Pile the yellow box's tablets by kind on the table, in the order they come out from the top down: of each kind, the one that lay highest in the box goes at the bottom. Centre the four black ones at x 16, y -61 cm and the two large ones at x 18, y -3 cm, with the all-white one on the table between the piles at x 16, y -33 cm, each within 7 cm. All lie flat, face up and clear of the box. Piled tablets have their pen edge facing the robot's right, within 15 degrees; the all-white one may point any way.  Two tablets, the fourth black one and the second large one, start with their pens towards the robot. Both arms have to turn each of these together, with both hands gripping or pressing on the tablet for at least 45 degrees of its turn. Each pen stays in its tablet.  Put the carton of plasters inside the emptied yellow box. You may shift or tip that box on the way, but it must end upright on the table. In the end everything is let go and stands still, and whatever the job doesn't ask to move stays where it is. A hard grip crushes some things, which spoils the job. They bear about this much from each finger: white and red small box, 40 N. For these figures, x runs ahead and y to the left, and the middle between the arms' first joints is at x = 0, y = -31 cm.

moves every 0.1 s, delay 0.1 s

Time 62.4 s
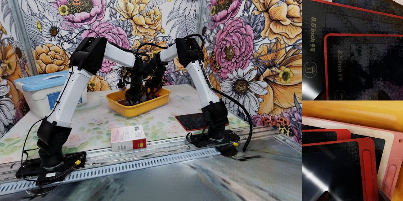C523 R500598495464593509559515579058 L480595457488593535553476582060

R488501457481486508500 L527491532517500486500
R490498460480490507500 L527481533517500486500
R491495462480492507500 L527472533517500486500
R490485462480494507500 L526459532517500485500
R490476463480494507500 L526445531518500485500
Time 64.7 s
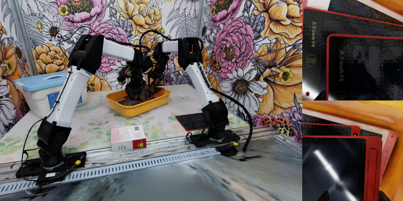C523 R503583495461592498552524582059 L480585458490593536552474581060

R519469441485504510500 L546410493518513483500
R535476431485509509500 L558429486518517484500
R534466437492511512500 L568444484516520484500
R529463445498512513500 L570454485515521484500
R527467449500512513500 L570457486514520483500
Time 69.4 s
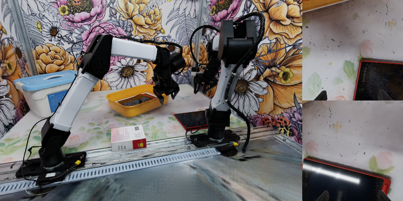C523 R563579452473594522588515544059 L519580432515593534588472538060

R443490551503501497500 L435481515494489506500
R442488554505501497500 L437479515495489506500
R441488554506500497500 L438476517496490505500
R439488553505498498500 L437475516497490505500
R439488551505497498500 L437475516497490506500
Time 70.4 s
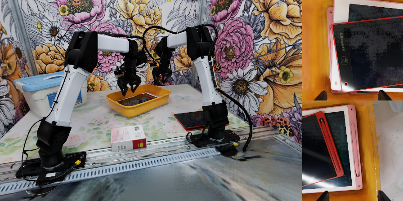C523 R512578494479595522581505559059 L470577453487597521570494571060

R483494505497499497500 L478492502497499505500
R495493498497500498500 L491493497498501503500
R501494492497501498500 L499491495499503502500
R500495493 L500489496
R499494496 L501489496
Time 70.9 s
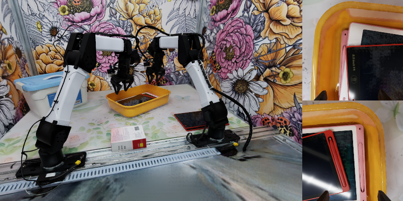C523 R506578497481596519579504561059 L462577455481597518566499575060

R497494498 L501489497
R496495499 L501490498
R497497499 L501492498
R498499499 L501495498
L502496499
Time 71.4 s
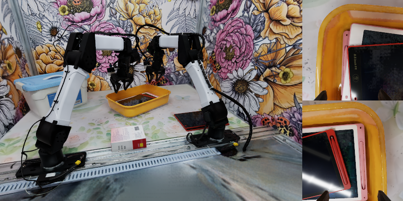C523 R505577497481596519580504560059 L461575455481596518568500574060

L502496500
L501496500
L500498500
hold
L500498500
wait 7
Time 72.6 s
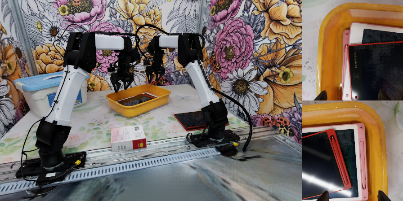C523 R505577497481596519580504560059 L461574454481596518568500573060

hold
hold
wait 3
R490511497499492504500 L506512499503497497500
R481523493497483507500 L512523498506494495500
R473533490495476510500 L518532497508492493500
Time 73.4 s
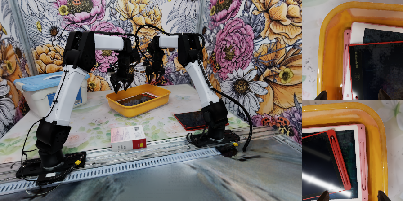C523 R504579496480596518578504562059 L461576453481596518568500574060

R467534488494472512500 L524533503512491490500
R472537492496478510500 L521534509511492491500
R480541493498485508500 L515535513510494493500
R487535494499491505500 L511528516508496494500
R490526498501494505500 L508525513506497496500
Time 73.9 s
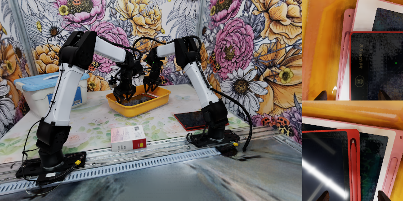C523 R499594493471595506563515577059 L466591450484596523562492578060

R490514502502496505500 L507519511504498497500
R491511501502497504500 L505518508502498498500
R491510498501497504500 L504519506
R492512495500497503500 L503522505
R493510493499497502500 L502521503
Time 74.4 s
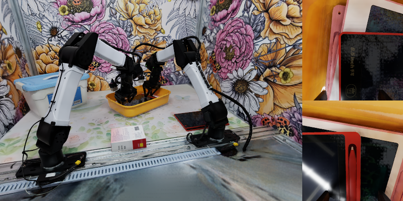C523 R497599494468595508561514578059 L467595452487595528561485578060

R495510492498497502500 L501520502
R496510491497497501500 L500520500497499501500
R496510490496497501500 L500520499497500501500
R496510489496497501500 L499517498497500501500
R497510489496497501500 L499513499
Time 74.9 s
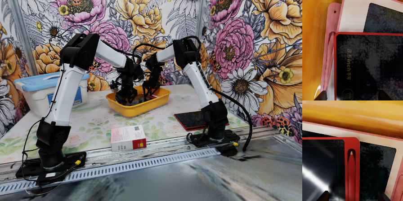C523 R496600495467594509561513578059 L468597453487595529560484578060

R497510489496497501500 L499512499
R497510489496498501500 L499512499
R493507484494497501500 L501510500499500500500
R489505478493497502500 L503507502500500499500
R485504471490497504500 L507506509503500496500
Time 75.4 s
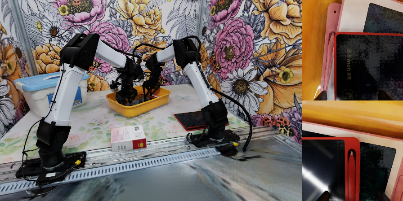C523 R496600495467594510560513579059 L468597453487595529560484578060

R482503464488496505500 L511505514506500494500
R482502459485495506500 L516502521510500492500
R483502457483495506500 L521500527513500489500
R486501457481496506500 L525495531515500487500
R488500456480496506500 L526492532515501486500
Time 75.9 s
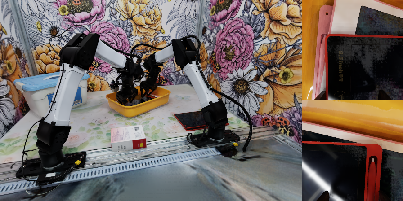C523 R492599492463593507557517580059 L469596455489594533560480578060

R489495457479496506500 L527483532515501486500
R489490458479496507500 L527473532516501485500
R489480458478496507500 L526460531517501485500
R485469461480496508500 L526446530517501484500
R483456463481495510500 L526430530518501484500
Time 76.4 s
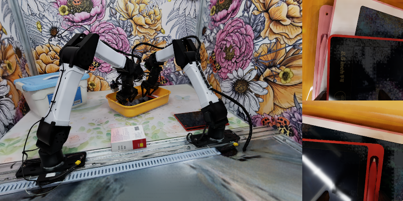C523 R494598490463593502558521579059 L469596455489594533560480577060

R482447463482495510500 L525414529518501483500
R484460463483495509500 L525418530519501484500
R486478460482495508500 L523429528519501484500
R487494456480495506500 L521443526518501485500
R486497457481495506500 L521450528518501486500
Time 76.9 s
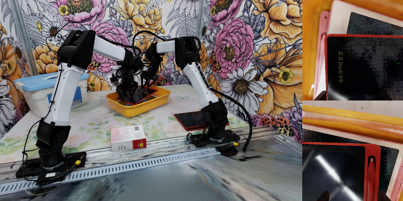C523 R493584492460592502558524578059 L470587455491594533560479577060

R485496460483495506500 L522451530519501486500
R484495462484495507500 L522450531520501485500
R483494463484495507500 L522450531520500485500
R483494463484495507500 L523450532520500485500
R485482461484495508500 L520429526522501484500
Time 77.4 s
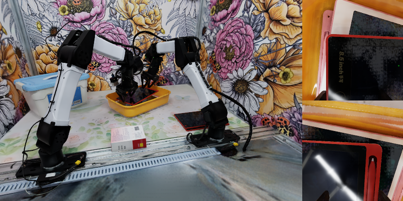C523 R493585490461592500558525578059 L469587455491594532560480578060

R487468460483495508500 L517408521524501482500
R506464452484499509500 L534404513525505481500
R525467445485503508500 L551409507524509481500
R543475436486507507500 L567428501522513481500
R543466441492509510500 L577445497519515482500
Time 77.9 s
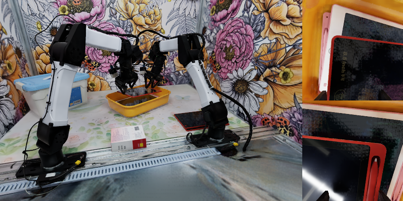C523 R502583483463593492562530572059 L473573451496592539562471573060

R538463447498509512500 L577454496517515482500
R535466451500509513500 L577455497517514481500
R536473452500509512500 L579455498517514480500
R537478453499510511500 L581456498516514479500
R538482453499510511500 L584460498515514479500
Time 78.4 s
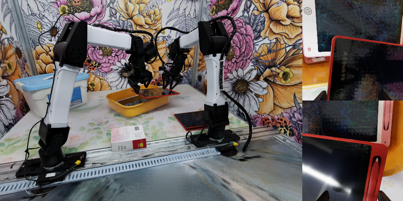C523 R527579466463593499574531560059 L492570441507591542573467559060

R538485453499510511500 L585466497513514479500
R538488452499509510500 L587475496512514480500
R537491452499508510500 L588480495510514480500
R535495451498507510500 L589483494510514480500
R535499448497506510500 L591484493509514479500
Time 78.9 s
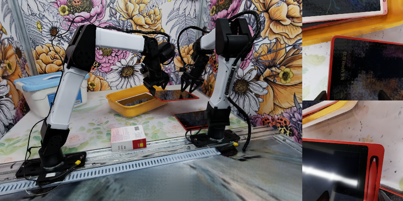C523 R551579454464593510585529543059 L513571433517589543581463545060

R531507446497505510500 L590489491509514479500
R527513446497505511500 L591493490508514480500
R521521448497503511500 L589501490507514480500
R517527452498502512500 L589505491507513479500
R503527462498499512500 L578501495507511478500
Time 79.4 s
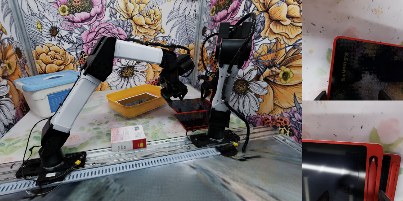C523 R574587439468593516592527527059 L533583425522589539587464534060

R492524471499497512500 L570493500508509477500
R481517481500495512500 L560481506508507475500
R476515483498495513500 L555474509508506474500
R473507484497496513500 L551469509508506475500
R471501483495497514500 L550466509508505476500
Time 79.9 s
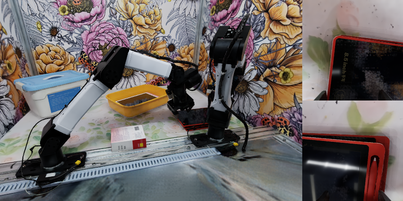C523 R581598434470593520593524528059 L539596423522590537589465530060

R470497482495498515500 L549464509508505476500
R469496480494498515500 L547464508507505477500
R468496479493498516500 L546465507507505477500
R468496478492499516500 L545465507507505478500
R468496478492499516500 L545465507507505478500
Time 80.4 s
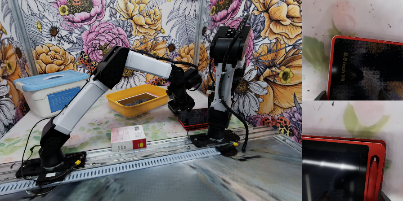C523 R582599436471593521593522529059 L540596423524589538588464530060

R467496478492499516500 L545465507507505478500
R467496478492499516500 L545465507507505478500
R469499478492499516500 L547469505507505478500
R469503479492499516500 L548474504507505478500
R470504479492499516500 L549476503507505478500
R470503478492499516500 L549476503507505478500
R480500484496499511500 L536479500505505483500
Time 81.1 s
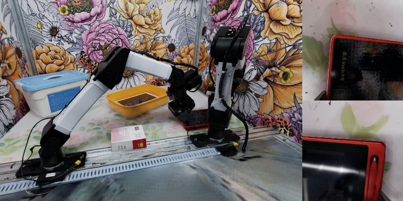C523 R582601436471593521593523529059 L541597423524589538588463529060

R490499490498499507500 L523482498503506488500
R499499496501499502500 L510487495501506492500
R508499503503499498500 L497491491499506498500
R509495504503499497500 L493484492499504499500
R500500500500500500500 L500500500500500500500
